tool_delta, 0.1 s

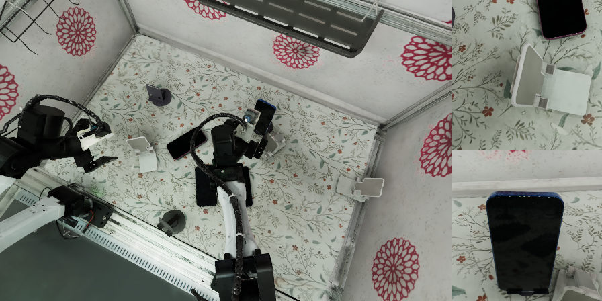R 83 680 288, 49 46 74, 84 -5 -54, 92. L -364 667 232, 45 82 34, 41 15 -90, 92. Camera 853, 0 95 30, 100 0 0

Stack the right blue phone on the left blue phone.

R502498515501500500501 L500500500500500500501
